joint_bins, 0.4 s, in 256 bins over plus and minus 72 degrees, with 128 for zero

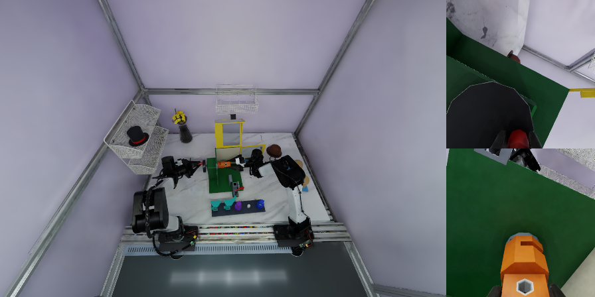R joints 25 127 62 64 -70 -25, 358 36 127, -7 100 -1, 92 7 40, 32. L joints 10 83 34 16 59 -84, 348 216 153, 57 -78 -27, 47 4 88, 16. Camera -126 80 892, 62 -2 -78, -2 -100 1

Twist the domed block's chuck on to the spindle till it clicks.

128 128 129 126 127 172 0 128 128 128 128 128 128 1
